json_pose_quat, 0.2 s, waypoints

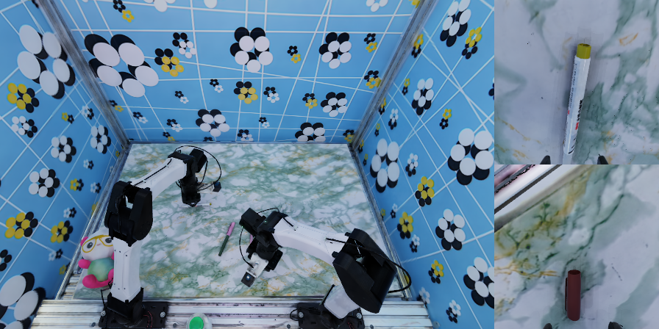R 143 -90 51, -15 13 -98, 54 84 3, 36. L 386 174 48, -2 6 -100, -97 -25 1, 34. Camera -100 -45 895, 62 0 -78, 1 -100 0
{"right": {"position": [0.143, -0.090, 0.051], "rotation": [0.093, -0.279, -0.955, -0.043], "gripper": 0.036}, "left": {"position": [0.386, 0.174, 0.048], "rotation": [0.016, -0.789, 0.613, 0.028], "gripper": 0.034}}

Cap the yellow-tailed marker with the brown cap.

{"right": {"position": [0.141, -0.094, 0.049], "rotation": [0.092, -0.289, -0.952, -0.029], "gripper": 0.037}, "left": {"position": [0.388, 0.173, 0.049], "rotation": [0.002, -0.747, 0.665, 0.000]}}
